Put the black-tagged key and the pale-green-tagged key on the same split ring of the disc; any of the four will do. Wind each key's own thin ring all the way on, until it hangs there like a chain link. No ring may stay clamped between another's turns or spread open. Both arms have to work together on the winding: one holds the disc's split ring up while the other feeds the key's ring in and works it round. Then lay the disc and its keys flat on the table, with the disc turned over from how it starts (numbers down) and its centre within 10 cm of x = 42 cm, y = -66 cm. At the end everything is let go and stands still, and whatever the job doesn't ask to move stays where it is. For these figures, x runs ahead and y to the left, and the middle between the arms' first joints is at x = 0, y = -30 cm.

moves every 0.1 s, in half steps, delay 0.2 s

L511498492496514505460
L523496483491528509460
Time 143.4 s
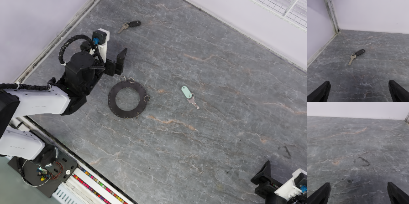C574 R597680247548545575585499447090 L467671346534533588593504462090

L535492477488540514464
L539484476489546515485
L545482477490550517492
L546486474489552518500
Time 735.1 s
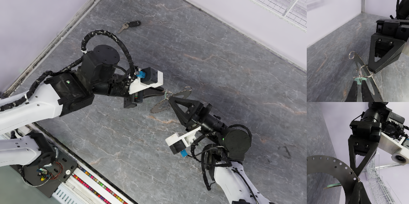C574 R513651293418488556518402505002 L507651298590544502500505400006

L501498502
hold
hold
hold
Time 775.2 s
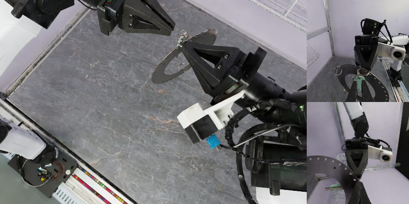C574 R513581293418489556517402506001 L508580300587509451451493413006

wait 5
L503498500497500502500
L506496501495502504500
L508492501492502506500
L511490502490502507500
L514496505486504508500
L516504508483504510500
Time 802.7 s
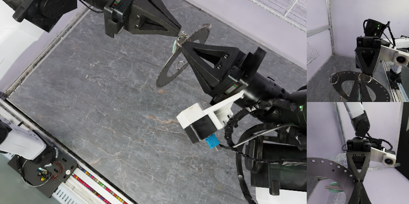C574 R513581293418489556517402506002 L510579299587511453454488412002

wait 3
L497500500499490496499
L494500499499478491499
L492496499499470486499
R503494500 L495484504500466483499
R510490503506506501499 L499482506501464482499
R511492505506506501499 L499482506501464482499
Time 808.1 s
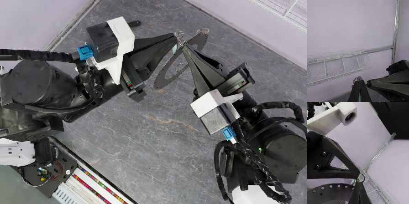C574 R513581293433464565570440539001 L509578295585480549550505414001

R500500503500504510499 L498494501
R500502503500504507499 L499496498
R500504503501504504499
R500504503
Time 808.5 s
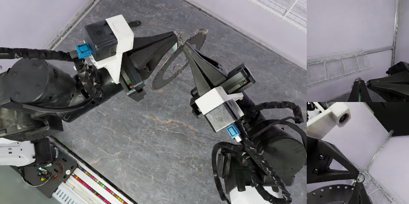C574 R513580293435461565573446541002 L509577295585480548550505414001

hold
hold
hold
hold
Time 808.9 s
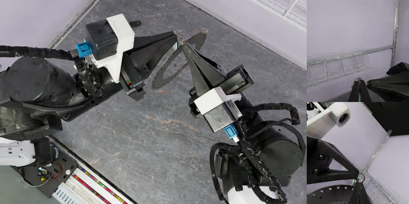C574 R513580293437460566575447540002 L508577296585481548550505414001

hold
hold
hold
hold
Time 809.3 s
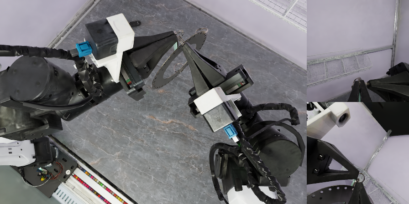C574 R513580293437460566575447540002 L508577296586481548550505413001

hold
hold
hold
hold
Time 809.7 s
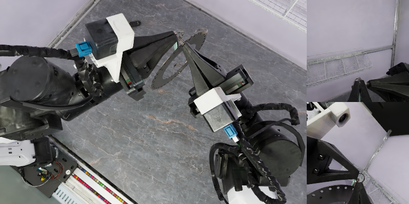C574 R513580293437460566575447540002 L508577296586481548550505413001

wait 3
R500502500492500513499
R500500500484500526499 L500498500
R501500502478498538499
R501498502475498543499 L500496500
R501498502474496546499 L501496502
R503496500474496549499 L501496502
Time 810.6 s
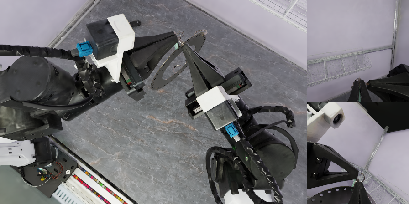C574 R513581293441459569579455541002 L509577296586481548550505413001

R503496500474496549499 L501496502
R503496500474496549499 L501496502
R503494500474496549499 L502498503
R506492498475496548499 L502498506
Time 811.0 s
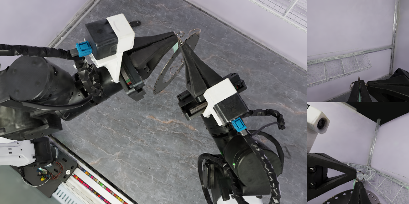C574 R512581294451456575587482546002 L509577295586481547549505413001

R506492498475496548499 L500500507
R506492498475496548499 L501500509
R506494498474498549499 L500502507
R506494498474498549499 L502502506
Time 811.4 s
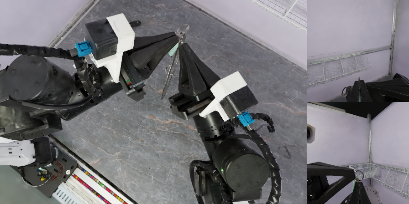C574 R512581294461456581588508547002 L509576295586481547548505413001

R508494497482498536499 L501502504
R506494498492498523499 L501500504
R505494496497498512499
R502494496500498507499
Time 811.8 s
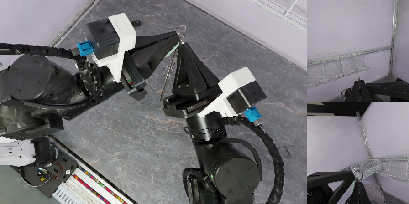C574 R512581294470459586584530544002 L509577295586481547549505413001

R499494496
R498492494
R498492494
R499492496
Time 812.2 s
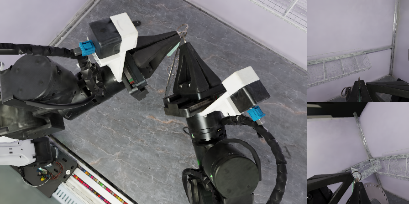C574 R513581294472459587583534543002 L510577296586481547549505413001

R498494497
R498496497
R498496497
R498496497
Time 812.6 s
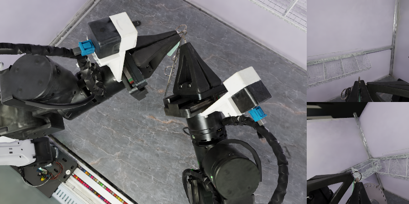C574 R513580294472459587583535544002 L510577296586481547549505413001

R498496497
R498496497
R498496497
hold
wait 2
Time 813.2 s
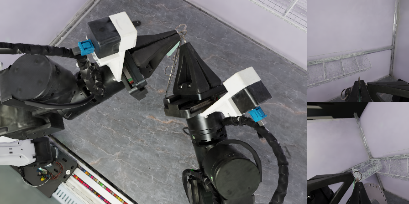C574 R513580294471459586583535544002 L509576296586481547549505413001

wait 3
L500502500500500500514
L500502500500500500508
hold
hold
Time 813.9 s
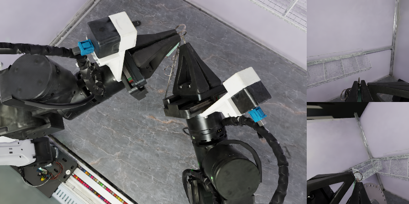C574 R513580294471459586583535544002 L509576296586480548549505413007

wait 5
L500504500
hold
hold
hold
hold
L502504499
hold
L502504499
L500504500
L500504500
hold
L502504499
hold
hold
L490504497
L478506494
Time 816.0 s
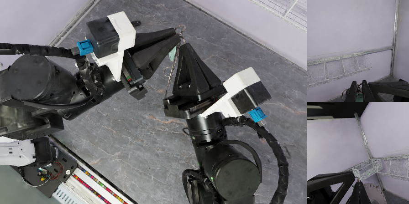C574 R513580294471458586583535545002 L509576296585480548550504413008

L471506491
L471504491
L478506494
L490512497
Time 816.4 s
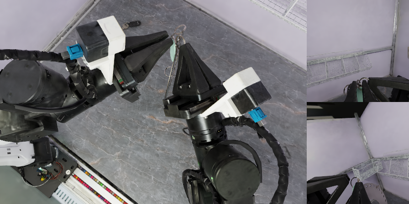C574 R513580294471458586583535545002 L506577295585480548550504413008

L495516496
L493518498498502507500
L490520497498502507500
L488518497498502507500
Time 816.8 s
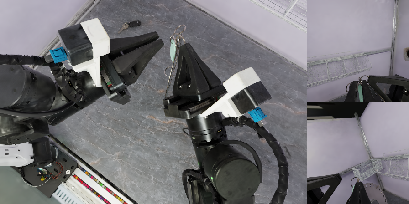C574 R513580294471458586583535545002 L503576294585478548550504413008

L493516500
L500516503498500507500
L505518504498498507500
L506518505498498507500
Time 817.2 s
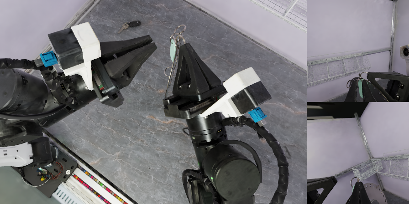C574 R513580294471458586583535545002 L500576293586477547549504413008

L506516505498498507500
L504514505498498507500
L504512505
L504510505
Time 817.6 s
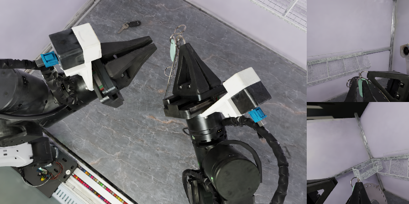C574 R513580294471458586583535545002 L500577293586478547549504413008

L502504503
hold
hold
hold
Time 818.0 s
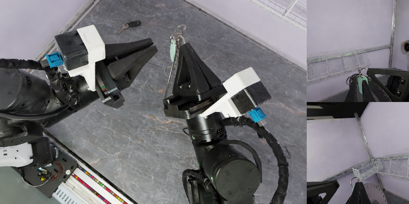C574 R513580294471458586583535545002 L501578293586481547548505413008

L500496500
L499494498
L497494500
L499494498
L499494498
L499494498
L489518515496502505505
L479542533489504513505
L476552538487506517500
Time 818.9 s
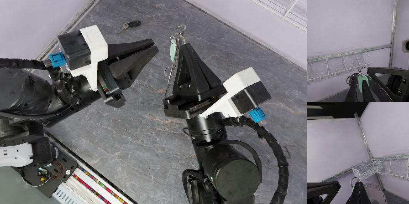C574 R513580294471458586583535544002 L501579293586481547549505413008

L478570534484512522500
L483586527480516527500
L489588523480516527500
R500502500500500497499 L489594523478518528500
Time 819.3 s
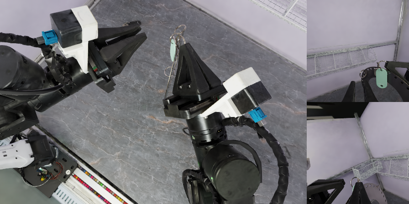C574 R513580294471458586583535544002 L496582301585487551551504414012

L487594522478520528500
R500504500502500496499 L487588522482518526500
R500508500503502490499 L491592521482518526500
R500512500505502486499 L494598522482518526500
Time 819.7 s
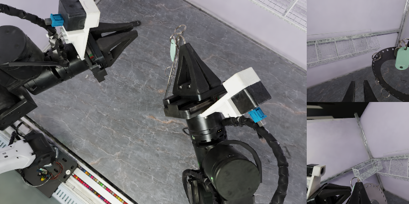C574 R513580294471458586583534544002 L492592308587501549549502413012

R498516501505502486499 L492594523483514525500
R497524502504502482499 L489596525486514525500
R495536504505504479499 L489594525488514524500
R495542506503504478499 L487590527489514523500
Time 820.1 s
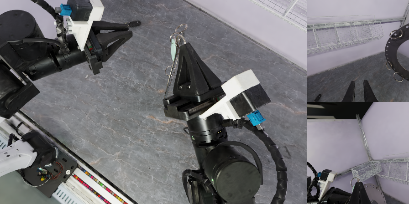C574 R513579293471456585585529544002 L488604316588516546546498411012

R496550508503504473499 L488592528488514524500
R495552511503506470499 L487592527488514524500
R497554512503506470499 L486586525489514523500
R495560514503506470499 L484586526489514523500
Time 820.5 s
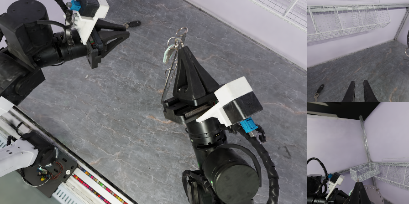C574 R512580292469455584588519543002 L485616323586528542545497411012

R496564515504508468499 L483584527489514523500
R496568518504508468499 L485578523490512520500
R495572521502508466499 L486572528490512520500
R495576521503508463499 L485564531493514520500
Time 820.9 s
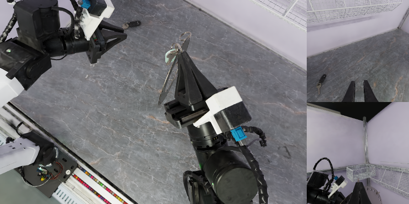C574 R512582291466453582591505540002 L482629329583540538544495410012

R497574520501508464499 L485558533493514518500
R496574518501508464499 L484562536493514518500
R496574518504508465499 L486564538492516516500
R494576519502508466499 L487562539492518516500
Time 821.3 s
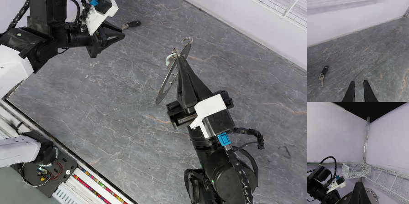C574 R512586291463454581593489536002 L479640337579551534542494410012

R494578519502508466499 L486562542492518516500
R496576518502508466499 L488562541489520515500
R497572517502508466499 L488560541489520515500
R497572517501508467499 L488564541486520515500
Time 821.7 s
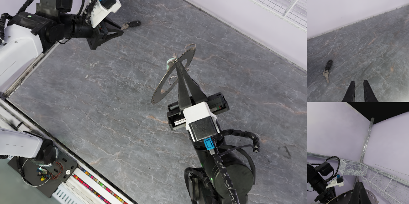C574 R511590291460455580591473530002 L476650346575560528539494408012

R497572517499508468499 L486566538486518515500
R497574517499506468499 L486568535485518513500
R499574518499506471499 L485568533483518515500
R499574518497506472499 L484570536482518516500
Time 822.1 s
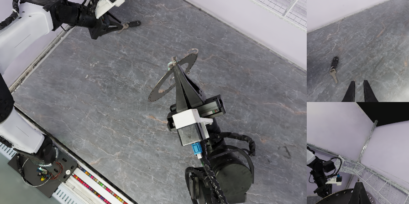C574 R511594291458455579588458524002 L474660357571567522535494406012

R497572517497506475499 L485566533482516516500
R497568517496504478499 L485568533482516513500
R499566516496504481499 L484566529485514511500
R500566517494504482499 L484562526486512508500
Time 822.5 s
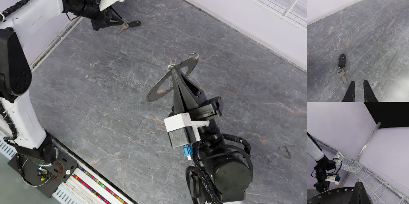C574 R510597291455457578583447518002 L473669368567573515529492405012

R502562516492502486499 L493542515491510504500
R502558516490500490499 L500532510492510503500
R503556518490500493499 L498530501490510503500
R500558517488500494499 L500534503490510503500
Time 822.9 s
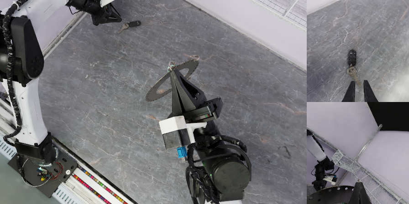C574 R510598291454457578579441515002 L471677375565575511527490404012

R500558517486500495499 L500536497487508502500
R501558519486500495499 L497534490487508502500
R501558519486498495499 L497528490487506502500
R500556517486498498499 L496526491487506502500
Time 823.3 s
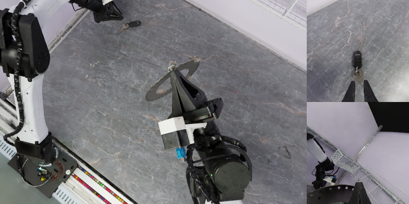C574 R510598291454457578578439513002 L471679379564576509524491403012

R501552514488500497499 L496526491487506502500
R501532509492500499499 L494528492487506502500
R500510503 L494526485486504501500
L493524480486504501500
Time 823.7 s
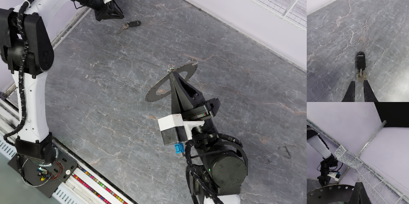C574 R510605292453462580578439516002 L472681381564576508523491403012

L492520476487502499500
L492518479487502499500
L492516479487502499500
L492516479487502499500
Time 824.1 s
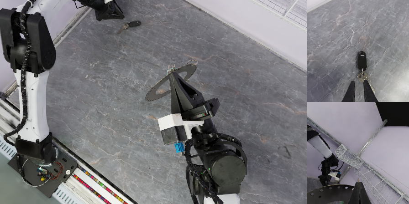C574 R510606293453463580577439517002 L472682382564577507522491403012

L496516481490502500500
L498514484492502499500
L502510489494502499500
L503508490
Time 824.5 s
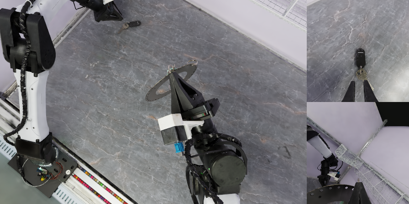C574 R510606293453463580577439517002 L471683381563577505522488403012

L504506492
L504502495
hold
L503496500
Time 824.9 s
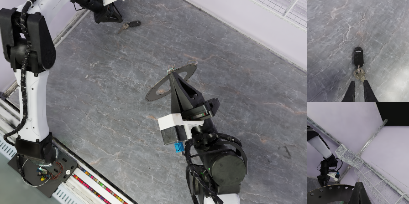C574 R510606293453463580577439517002 L471684380563578503522486403012

hold
hold
L506502501499500496500
L508508504500502493500
L508508504500500493500
